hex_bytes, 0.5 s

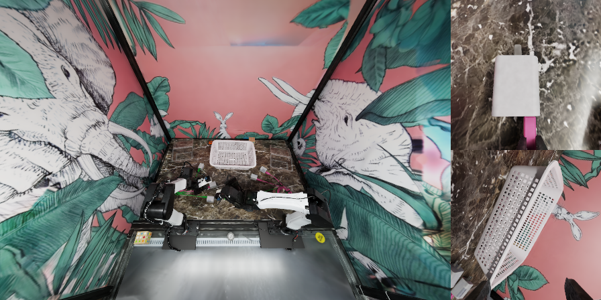R 47 709 343, -17 48 86, -44 -82 37, 62. L -124 872 365, 63 75 19, 30 -1 -95, 8. Camera 900, 1 77 63, 100 -2 0

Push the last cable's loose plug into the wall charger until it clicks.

8098048058008008005727F38037FB80A8027FDC7D
